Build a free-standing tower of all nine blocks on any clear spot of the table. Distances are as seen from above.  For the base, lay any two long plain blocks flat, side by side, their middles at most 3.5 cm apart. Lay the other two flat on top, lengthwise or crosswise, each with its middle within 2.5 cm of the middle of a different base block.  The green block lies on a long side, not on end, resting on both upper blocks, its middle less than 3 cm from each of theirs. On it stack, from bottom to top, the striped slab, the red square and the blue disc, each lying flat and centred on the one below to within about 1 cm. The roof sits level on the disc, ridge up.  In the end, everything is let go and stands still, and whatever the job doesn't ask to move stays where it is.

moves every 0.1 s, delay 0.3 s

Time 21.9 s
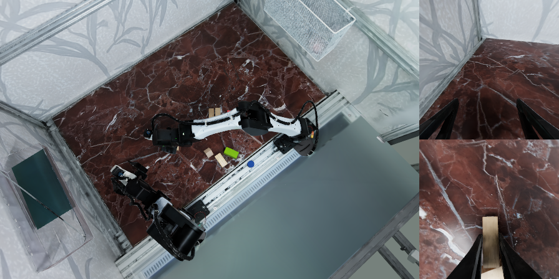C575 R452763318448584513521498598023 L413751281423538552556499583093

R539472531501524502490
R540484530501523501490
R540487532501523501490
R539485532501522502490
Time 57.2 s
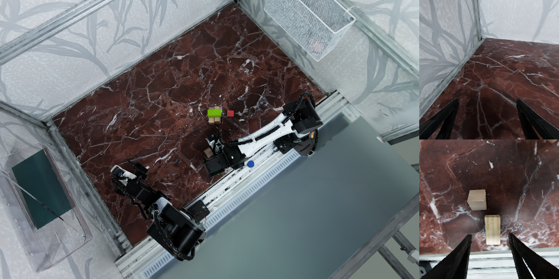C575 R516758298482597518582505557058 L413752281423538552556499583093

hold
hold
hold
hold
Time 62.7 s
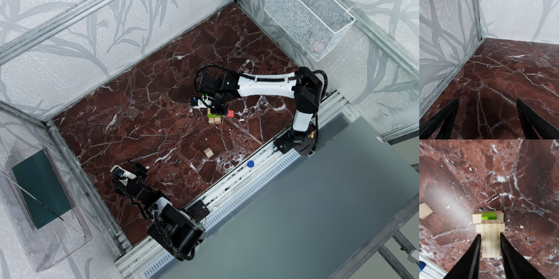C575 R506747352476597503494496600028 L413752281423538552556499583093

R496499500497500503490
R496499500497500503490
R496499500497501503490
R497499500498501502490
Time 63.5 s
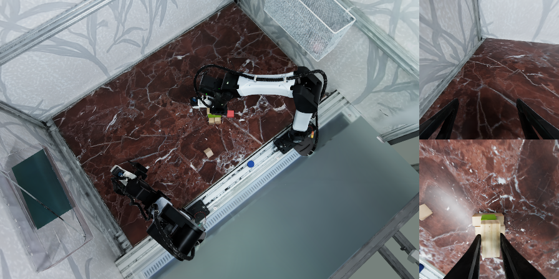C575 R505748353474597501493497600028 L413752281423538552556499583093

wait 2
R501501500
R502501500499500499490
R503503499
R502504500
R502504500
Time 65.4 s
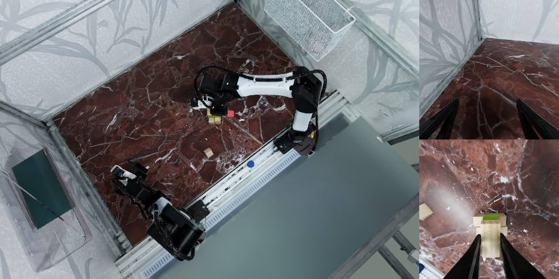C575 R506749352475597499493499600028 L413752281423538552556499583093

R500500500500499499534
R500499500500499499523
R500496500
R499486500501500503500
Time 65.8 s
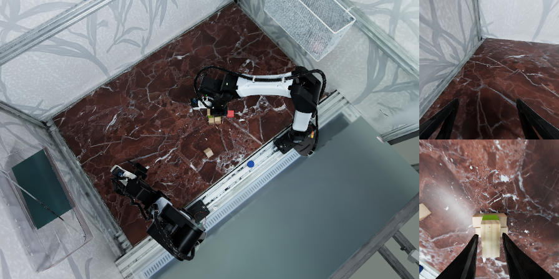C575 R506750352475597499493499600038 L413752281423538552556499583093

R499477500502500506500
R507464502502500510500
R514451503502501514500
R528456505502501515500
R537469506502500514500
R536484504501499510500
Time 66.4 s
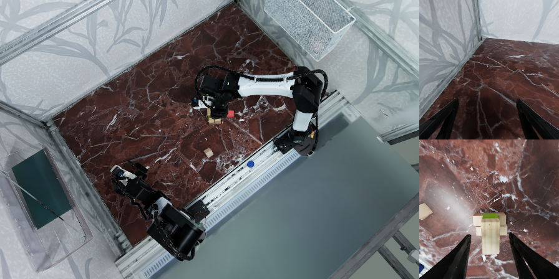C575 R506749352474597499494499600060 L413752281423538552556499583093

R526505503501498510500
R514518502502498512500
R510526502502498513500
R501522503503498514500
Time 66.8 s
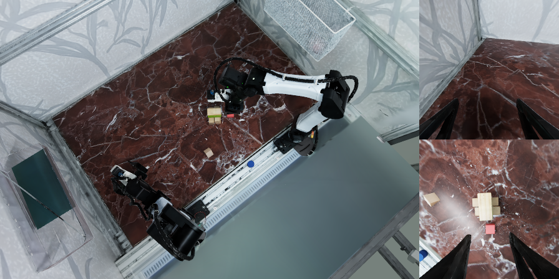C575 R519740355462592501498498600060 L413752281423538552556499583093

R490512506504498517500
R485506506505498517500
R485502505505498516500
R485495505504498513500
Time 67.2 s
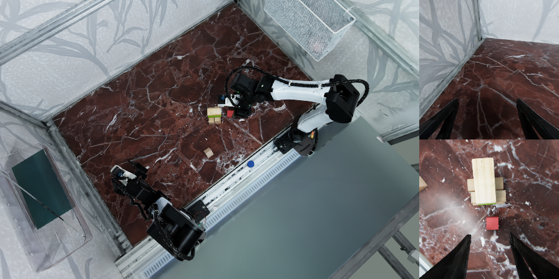C575 R528752354459591499499500600060 L413752281423538552556499583093

R486493505504499513500
R487493505504499513500
R490497503504499512500
R491497503503500511500
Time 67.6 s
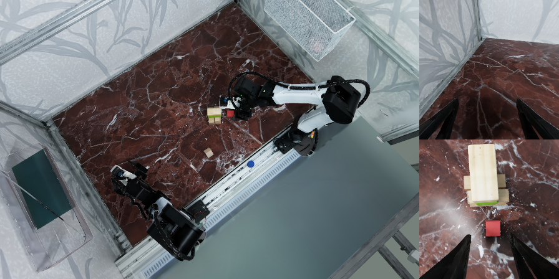C575 R527758354452588500498500600060 L413752281423538552556499583093

R489494504503500511500
R488493505503500511500
R488493504503500511500
R489492504503500510500
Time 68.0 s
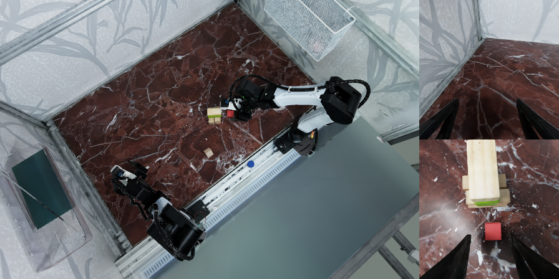C575 R527760354447585500499499600060 L413752281423538552556499583093

R491491503503500508500
R491489504502500507500
R491489504502500506500
R492490503502500506500
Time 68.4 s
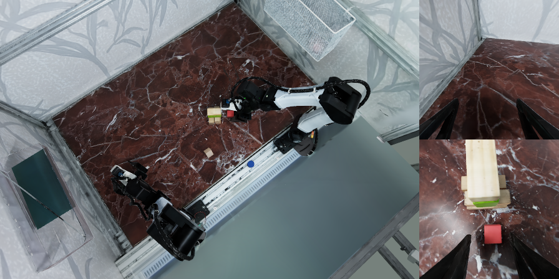C575 R526762355443582501499498600060 L413752281423538552556499583093

R493490502502500505500
R494491502502500504500
R496493501501500503500
R497497500
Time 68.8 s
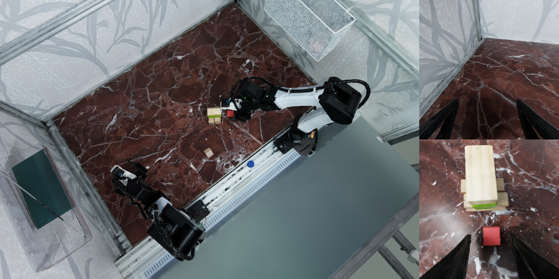C575 R525761355441580502499497600060 L413752281423538552556499583093

hold
hold
hold
hold
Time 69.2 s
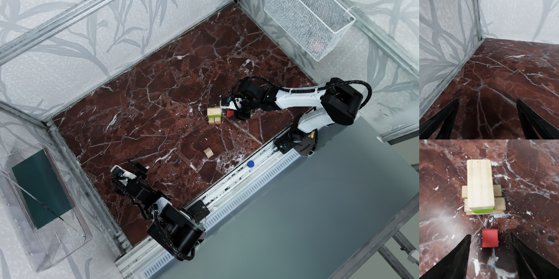C575 R524759356438578503499495600060 L413752281423538552556499583093

R501505500498500496500
R501508500497500494500
R501511500496500492500
R500508500496500493500
R501508500497500495500
R501508499498500496500
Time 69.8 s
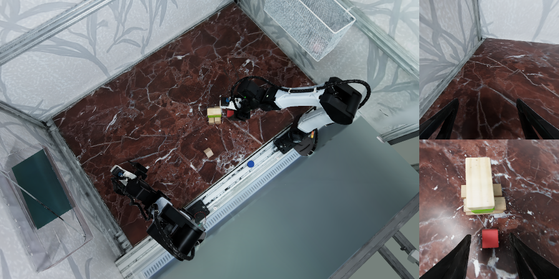C575 R524760356440580502499497600060 L413752281423538552556499583093

R502511499499500497500
R501510500
R501508500
R502507500
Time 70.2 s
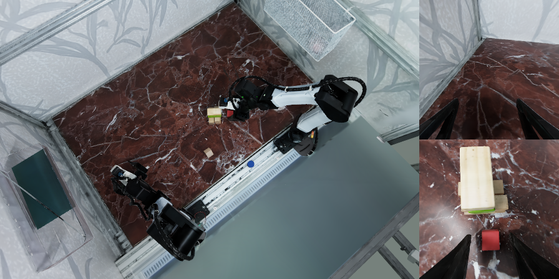C575 R524762356442582501499499600060 L413752281423538552556499583093

R503507499
R503507499
R504507499
R504506499
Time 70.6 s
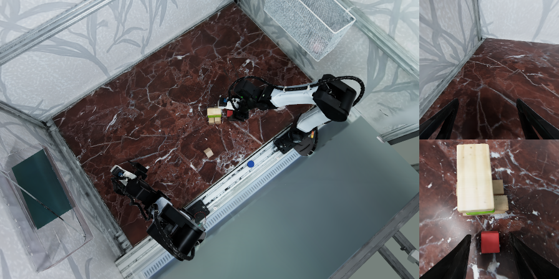C575 R523763356442581501499498600060 L413752281423538552556499583093

R503504500
R502502500
hold
hold
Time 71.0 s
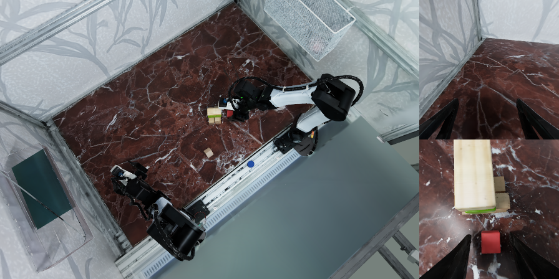C575 R524764356443582500499499600060 L413752281423538552556499583093

hold
R501501500500500499460
R501501500500500499460
R501501500500500499475
R501501500500500499490
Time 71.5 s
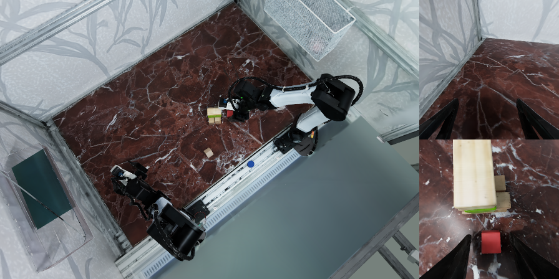C575 R524764355443582500499499600052 L413752281423538552556499583093

R500491500502500503490
R499482500503500507490
R499465500503500506490
R497451501502499505490
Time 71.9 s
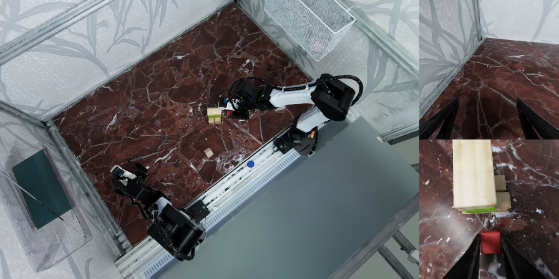C575 R524764355443582500499499600029 L413752281423538552556499583093

R494438501
R492431501500498501490
R489431496
R487436493498498497490
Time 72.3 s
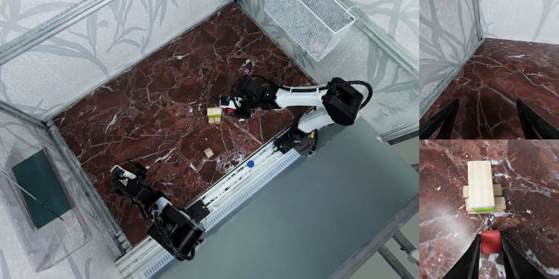C575 R524756356440580502499497600029 L413752281423538552556499583093

R478462488498498496490
R471488489497499495490
R473508491497500494490
R478516495498501496490
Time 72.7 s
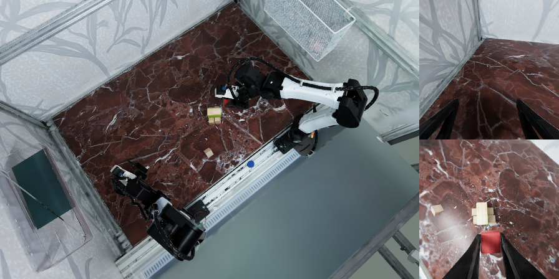C575 R517733356437577502497495600029 L413752281423538552556499583093

R481509499
R481504501502502504490
R480503502502501505490
R485502502502501504490
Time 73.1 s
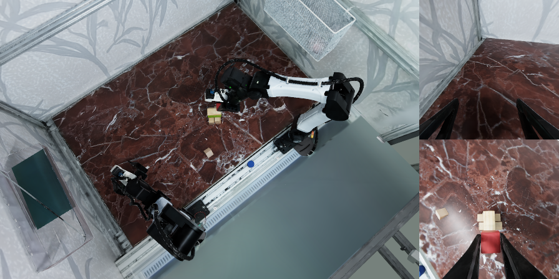C575 R510738352445583497495500600029 L413752281423538552556499583093

R489503502501501504490
R492503502501501504490
R493504501501500503490
R493506501
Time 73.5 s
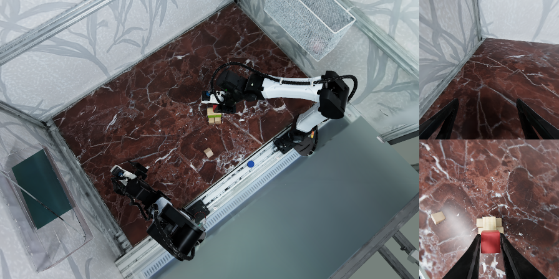C575 R507741352444583498495499600029 L413752281423538552556499583093

R493504501
R494504501501500503490
R494503500501500503490
R494501501501500503490
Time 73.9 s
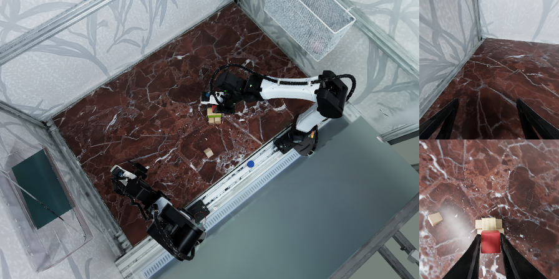C575 R506743352444583498495499600029 L413752281423538552556499583093

R494499501501500503490
R494498500501500503490
R495497500501500503490
R495498500
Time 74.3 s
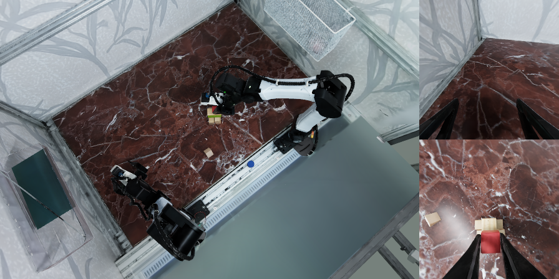C575 R506745352444583498495499600029 L413752281423538552556499583093

R496497500
R496497500
R497498500
R498498500
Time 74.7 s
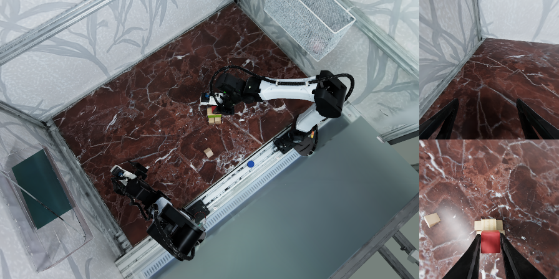C575 R506745353443582498495499600029 L413752281423538552556499583093

hold
hold
hold
R501504500499500499490
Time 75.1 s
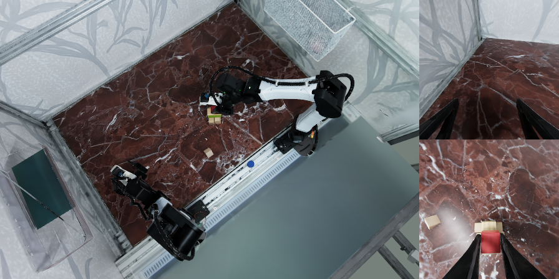C575 R505744352442581499495498600029 L413752281423538552556499583093

R501508499499500498490
R501508499
R501507499
R500503499499500499534
R500501500500500499534
R500500500500500499523
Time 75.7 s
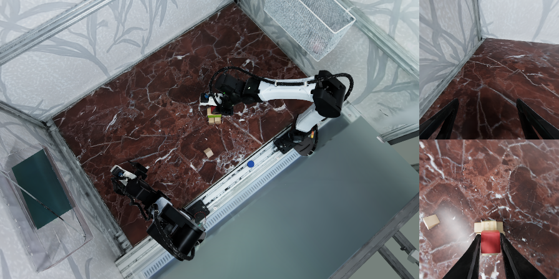C575 R505745352443582499495498600029 L413752281423538552556499583093

R500499500
R499490500500500502500
R499481500501500505500
R504467494501502503500
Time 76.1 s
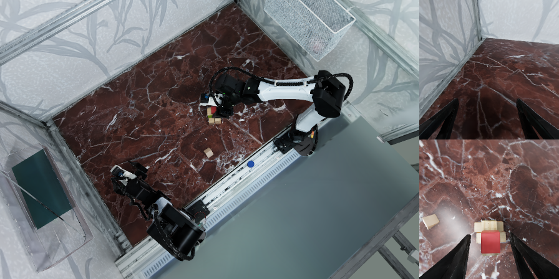C575 R505746352443582499495499600061 L413752281423538552556499583093

R508454488500504501500
R516457478499506498500
R523466472499507496500
R530482471498508494500
R534494470497509492500
R535502471497510492500
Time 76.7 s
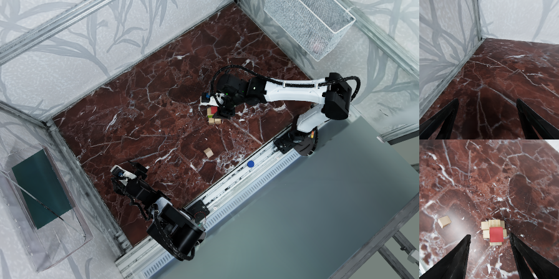C575 R506736347441581500497498600061 L413752281423538552556499583093

R536507472498509491500
R536509472498510492500
R534509473498510493500
R533510475498511493500
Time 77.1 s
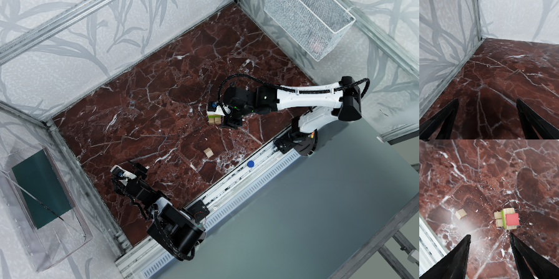C575 R514732336445583501501500600061 L413752281423538552556499583093

R532512475498511493500
R532513476498512494500
R531514477498511494500
R530515478499512494500
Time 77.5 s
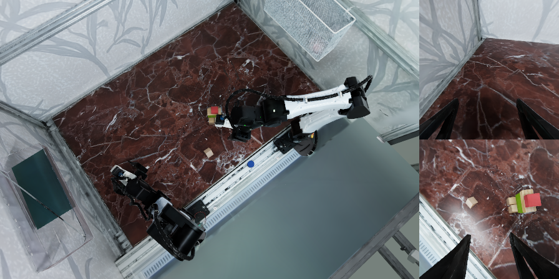C575 R524735324450586501506502600061 L413752281423538552556499583093

R529516479499512494500
R528517480499512495500
R528520481499512494500
R527522482499512495500
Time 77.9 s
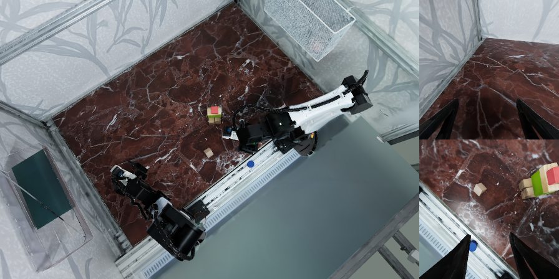C575 R531739314454589501510504599061 L413752281423538552556499583093

R525523483499512495500
R521524487500512495500
R514520490499512496500
R509516493499510497500
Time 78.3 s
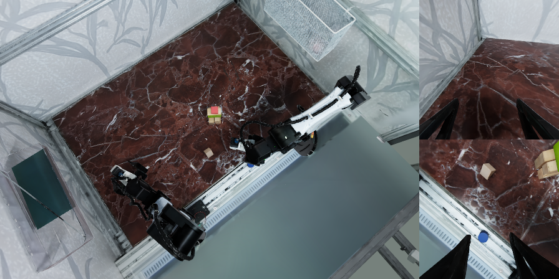C575 R540745304458591501516506599061 L413752281423538552556499583093

R507513495500509498500
R505509499500506499500
R504509501501506499500
R503509503501506498500
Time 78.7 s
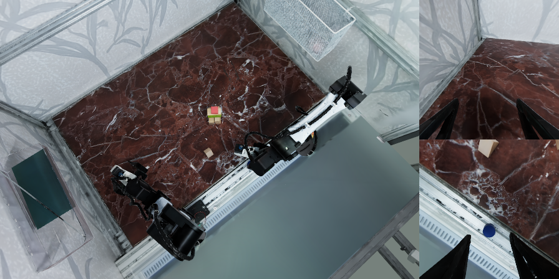C575 R546752299464593502524507597061 L413752281423538552556499583093

R504509502501505497500
R504510502501504497500
R505509502500503497500
R505509502500503497500
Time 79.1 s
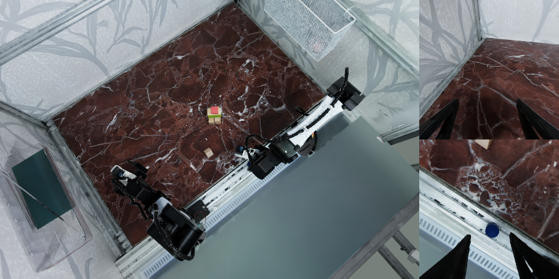C575 R547755297465594503530508595061 L413752281423538552556499583093

R505509502500503496500
R505507503500502497500
R505505504501501497500
R504503504
